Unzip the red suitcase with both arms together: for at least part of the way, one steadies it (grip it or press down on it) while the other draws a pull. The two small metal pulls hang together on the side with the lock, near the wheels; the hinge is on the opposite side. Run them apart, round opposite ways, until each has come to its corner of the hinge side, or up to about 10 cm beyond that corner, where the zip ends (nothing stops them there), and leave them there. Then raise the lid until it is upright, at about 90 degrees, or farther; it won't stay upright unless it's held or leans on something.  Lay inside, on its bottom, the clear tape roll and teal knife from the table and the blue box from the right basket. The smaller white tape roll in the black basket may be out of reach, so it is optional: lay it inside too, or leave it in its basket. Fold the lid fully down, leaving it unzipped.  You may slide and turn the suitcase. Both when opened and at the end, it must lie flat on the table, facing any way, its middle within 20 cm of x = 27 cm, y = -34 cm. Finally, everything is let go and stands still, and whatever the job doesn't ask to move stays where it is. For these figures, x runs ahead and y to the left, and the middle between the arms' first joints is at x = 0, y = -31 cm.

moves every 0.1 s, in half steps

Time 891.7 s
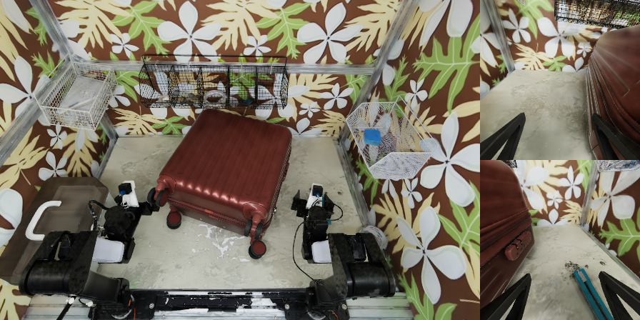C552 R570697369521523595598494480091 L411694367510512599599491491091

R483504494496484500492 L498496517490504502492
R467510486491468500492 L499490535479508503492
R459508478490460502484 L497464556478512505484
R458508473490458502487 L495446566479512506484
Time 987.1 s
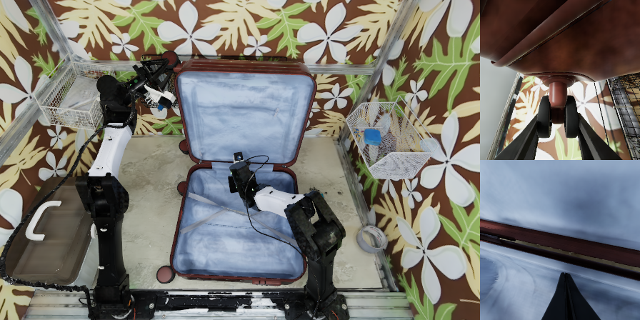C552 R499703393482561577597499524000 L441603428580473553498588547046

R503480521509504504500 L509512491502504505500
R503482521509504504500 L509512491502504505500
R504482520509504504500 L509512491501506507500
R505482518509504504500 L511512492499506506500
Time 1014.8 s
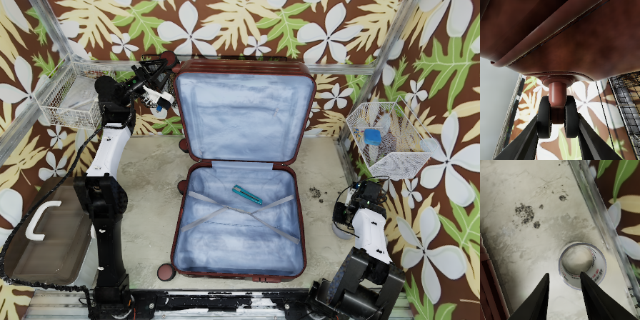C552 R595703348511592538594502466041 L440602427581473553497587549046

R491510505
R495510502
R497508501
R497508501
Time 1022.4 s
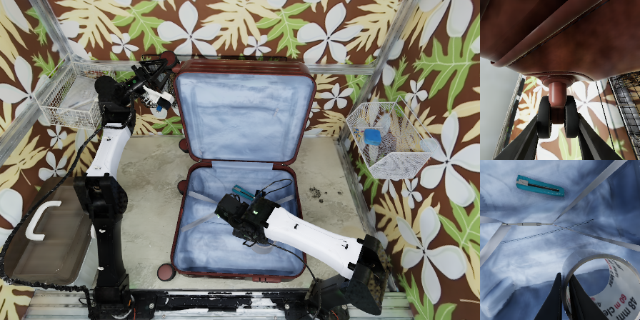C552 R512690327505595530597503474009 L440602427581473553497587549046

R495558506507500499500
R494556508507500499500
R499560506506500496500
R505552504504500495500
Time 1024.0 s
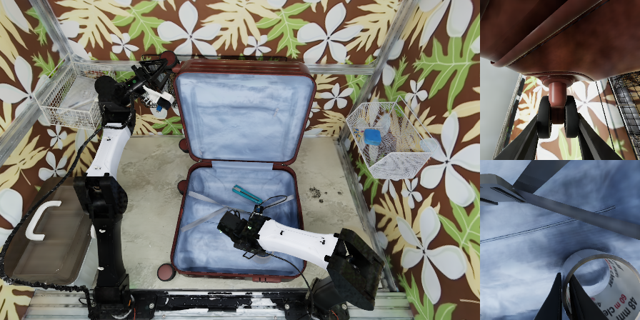C552 R512710326506595529597501475009 L440602427581473553497587549046

R510500503503500493500
R510500503503500493500
R510500503503500493500
R510500503503500493500
R508498502
R504498500
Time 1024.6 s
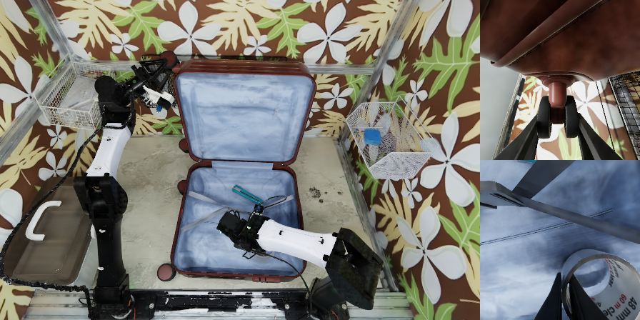C552 R513710327508595531597500475009 L440602427581473553497587549046

hold
hold
hold
hold
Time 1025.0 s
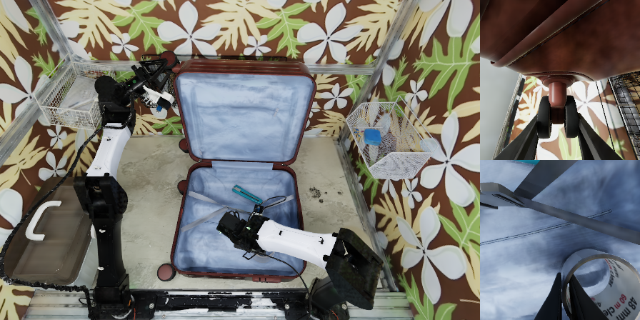C552 R513710327509595532597500475009 L440602427581473553497587549046

hold
hold
hold
hold
R497498501499500502526
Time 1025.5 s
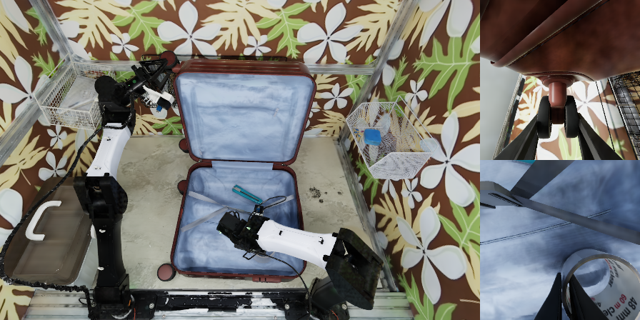C552 R513710327509595531597499475013 L440602427581473553497587549046

R497498501499500502526
R497498501499500502517
hold
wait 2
R511460490496502494500
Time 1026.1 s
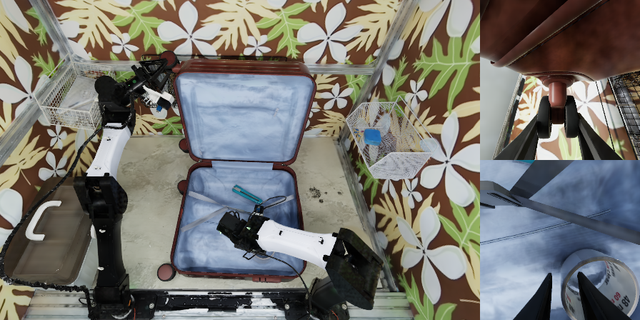C552 R514710326510595531597498475034 L440602427581473553497587549046

R527420477493502488500
R521382479494500490500
R520362481496498494500
R524362492498496495500
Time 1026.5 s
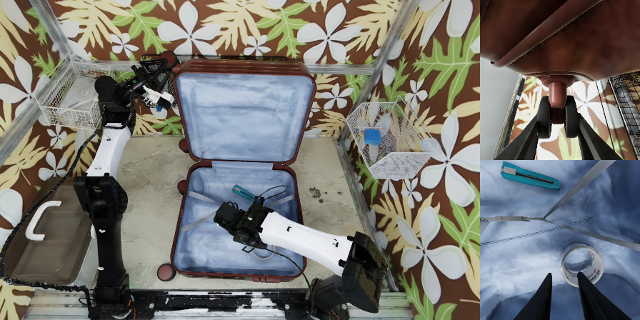C552 R513692326510595531597498475034 L440602427581473553497587549046

R529370501501494494500
R553394523505490494510
R578414545510488494510
R594438554511490492516
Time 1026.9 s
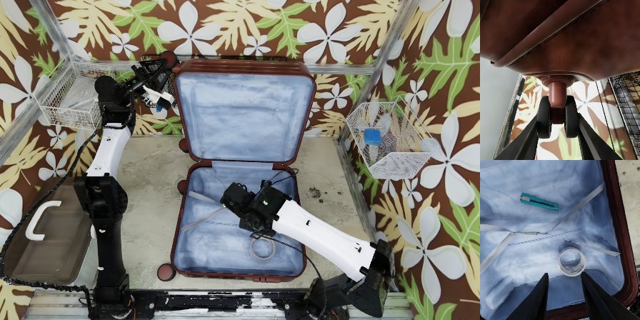C552 R519676331509594533597499476045 L440602427581473553497587549046

R587450555512488493511
R572458553513484495506
R548470539511486496500
R544468541512486499511
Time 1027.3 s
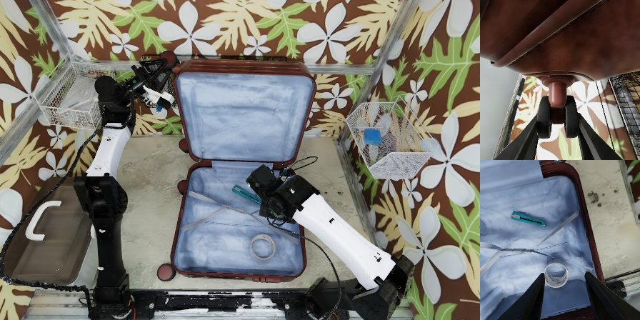C552 R532671338512592537597496478056 L440602427581473553497587549046

R546466547513488500511
R554458557516490503506
R540462546515492505500
R533460547515488505510
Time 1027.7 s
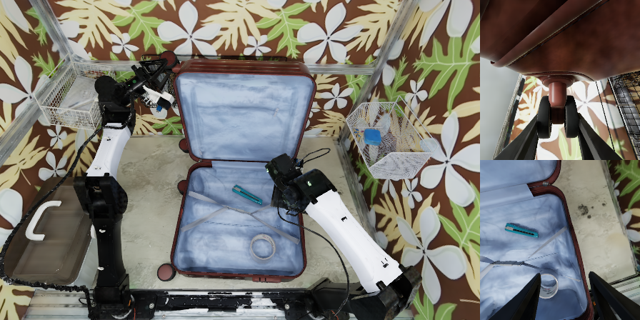C552 R542667345514591540597495478066 L440602427581473553497587549046

R533460551515488505510
R543454563517490506505
R532460553514490507500
R527462555514488507500
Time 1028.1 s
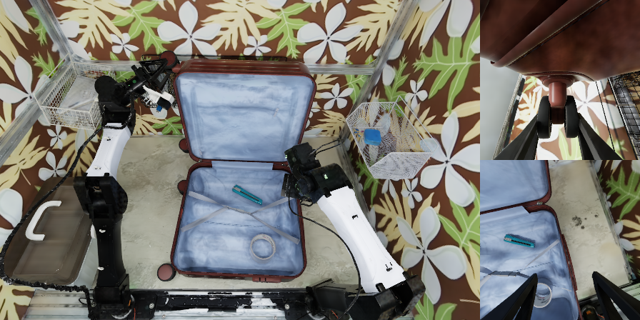C552 R550662351514588544597496477073 L440602427581473553497587549046

R529466560513488504500
R537462571515490505500
R529466560515492505500
R526464561515490505500
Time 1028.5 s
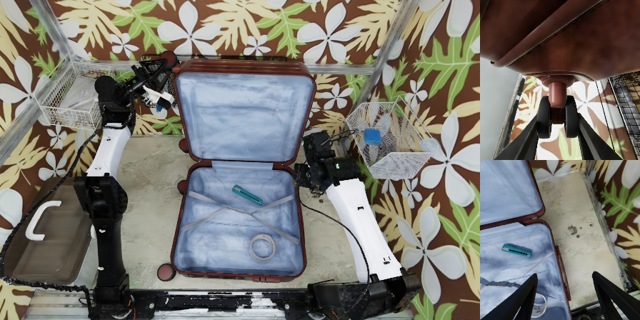C552 R557659358515587547597496476073 L440602427581473553497587549046

R528462567516490503500
R538456578518492504500
R529462565516492503500
R527462564516492503500
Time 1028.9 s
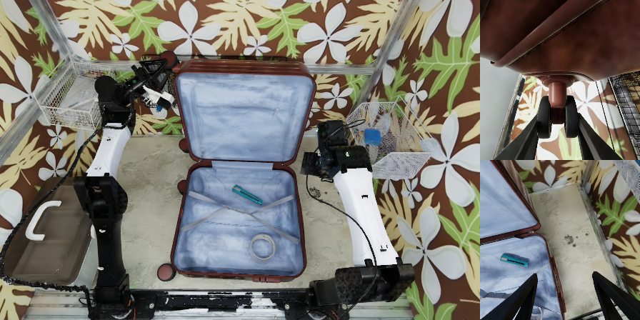C552 R565654367515585550597497476073 L440602427581473553497587549046

R530460568516492503500
R540454577519494502500
R532464562514494502500
R529464563515492501500
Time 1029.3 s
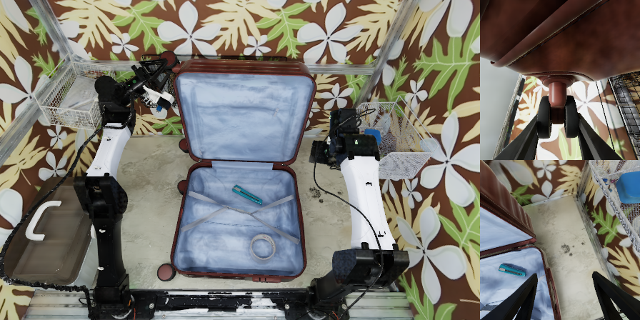C552 R572650375516583553597497475073 L440602427581473553497587549046

R530460568515490501500
R540456577517490502500
R532468558513492502500
R531472555513490502500
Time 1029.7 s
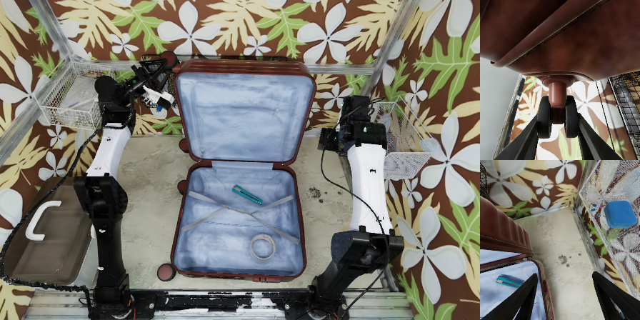C552 R579645384517580557597497476073 L440602427581473553497587549046

R533470556513490502500
R544460570517490502500
R535470557514492502500
R540480550514492502500
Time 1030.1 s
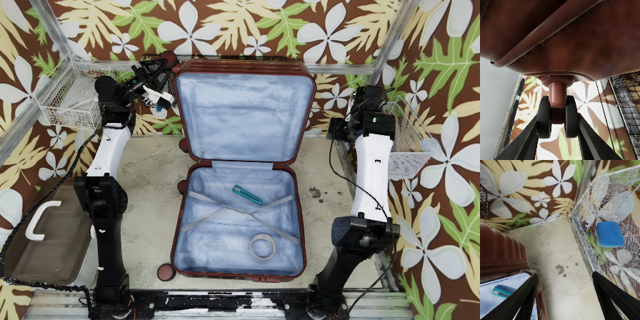C552 R586641392517577561597497476073 L440602427581473553497587549046

R546484547515490501500
R560478556520490501500
R577486548522494500500
R579494543522494500500
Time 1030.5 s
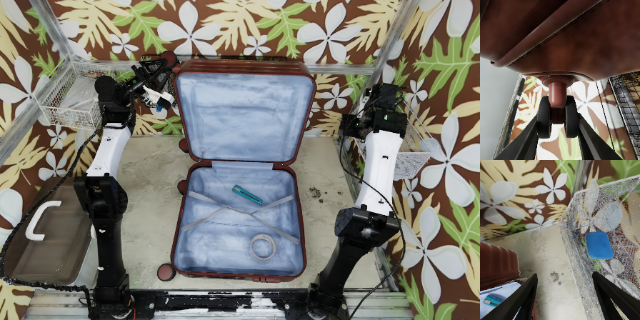C552 R597641397518575564597498475073 L440602427581473553497587549046

R576500535521494499500
R556498531519492498500
R547502532516490499500
R539508530515490501500
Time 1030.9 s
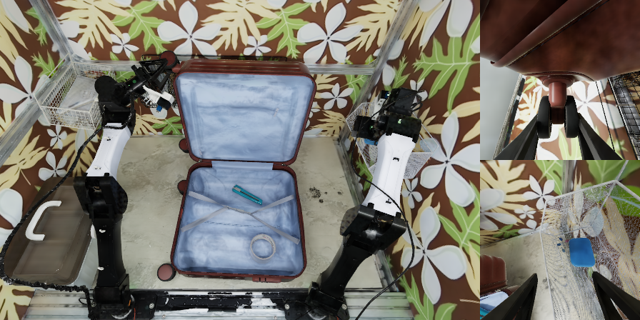C552 R608642398519572567596499474073 L440602427581473553497587549046

R539508530515490501500
R537510525513492500500
R531504524513492500500
R524500525513492500500
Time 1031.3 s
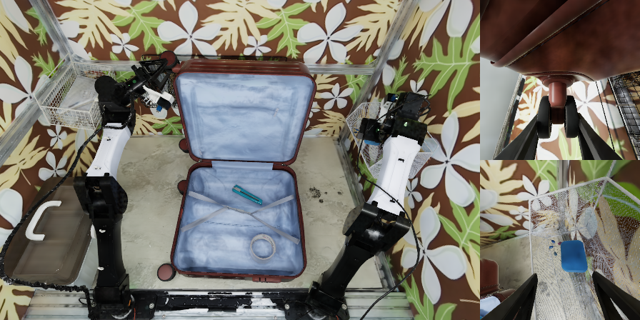C552 R613644398519571568596500474073 L440602427581473553497587549046

R519500525512492499500
R519502525512492499500
R520506523511494501500
R521506521511494501500
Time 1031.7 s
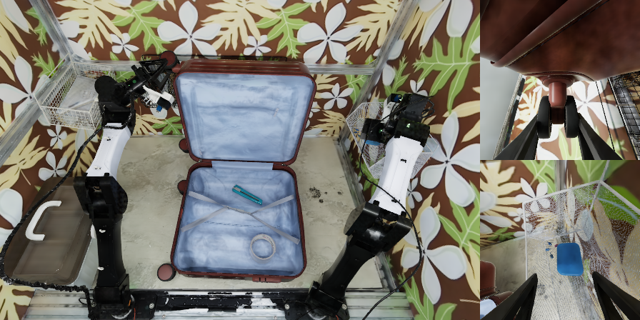C552 R616644398519570569596500474073 L440602427581473553497587549046

R519504520509494500500
R512502521509492500500
R506500521509492500500
R503496521509492500500
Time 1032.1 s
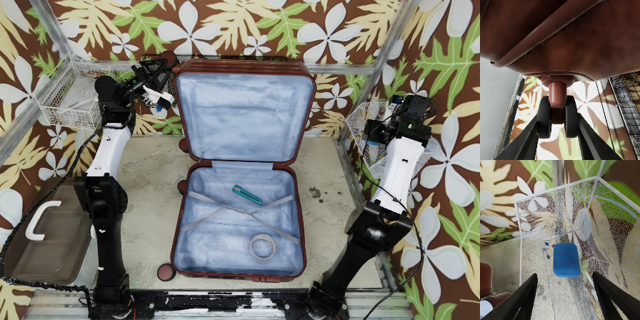C552 R618646398519570569596500474073 L440602427581473553497587549046

R504494520509494500500
R504494520509494500500
R503494517509494500500
R503494512507496499500
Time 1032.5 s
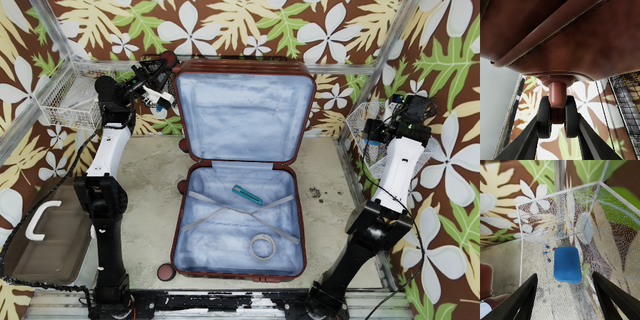C552 R618645400517568572597501476073 L440602427581473553497587549046

R501494507
hold
R498504499
R499506497
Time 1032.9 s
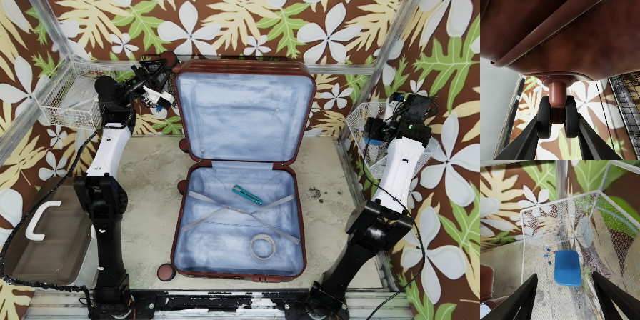C552 R618644401517566573597501477073 L440602427581473553497587549046

R499506497
R499504497
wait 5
R509510509
R518520518
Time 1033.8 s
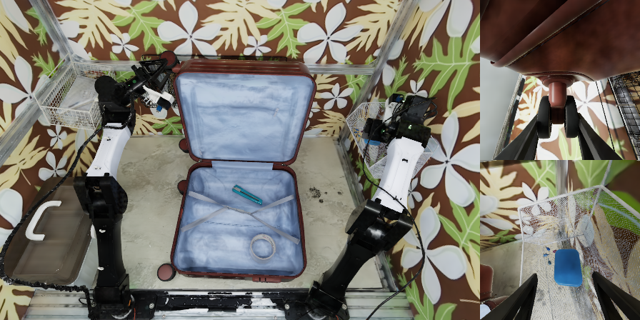C552 R618645401517567573597501477073 L440602427581473553497587549046

R520520519
R521530521
R519532520
R515520516
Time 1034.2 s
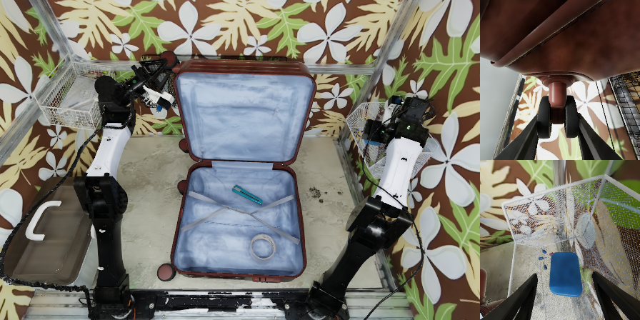C552 R620649403517567572597501476073 L440602427581473553497587549046

R511522514
R509524513
R508524511
R505518507
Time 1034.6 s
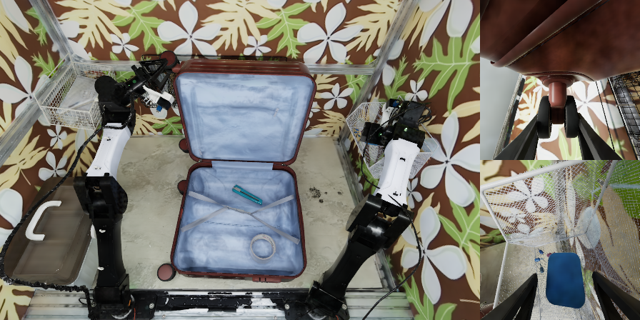C552 R621654405517568571597501476073 L440602427581473553497587549046

R505510507
R503512504501500498500
R501506503
R501498503
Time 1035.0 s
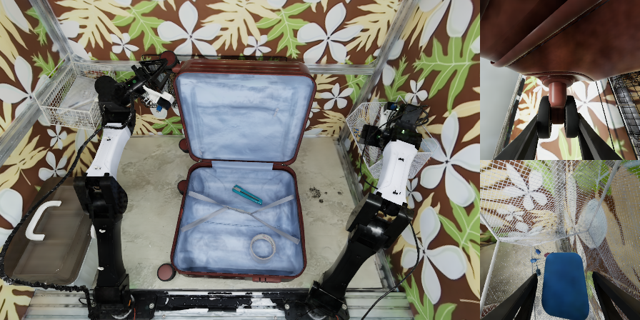C552 R621657405516569571597501477073 L440602427581473553497587549046

R500496500
R499496497
R498496495499500502494
R496494494497500501494
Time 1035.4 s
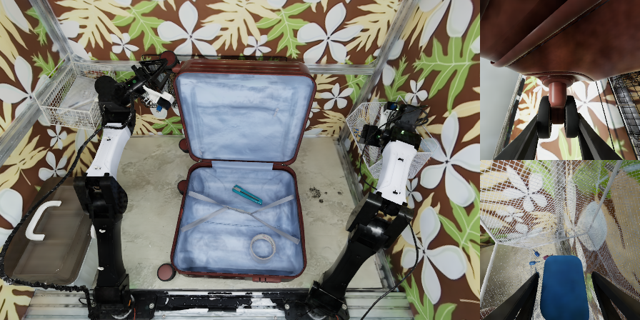C552 R622657406517567572597501477071 L440602427581473553497587549046

R496494494497500501489
R496494494499500502489
R496494494499500502489
R498494495499500502489
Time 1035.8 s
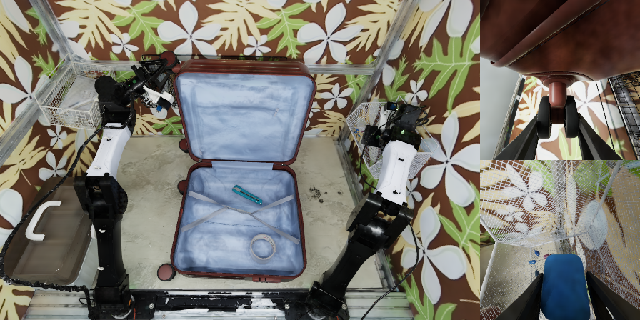C552 R621657406517568571597501477055 L440602427581473553497587549046

R497494496500500500489
R499494497500500500489
R500492500503500499494
R500494500503500499494
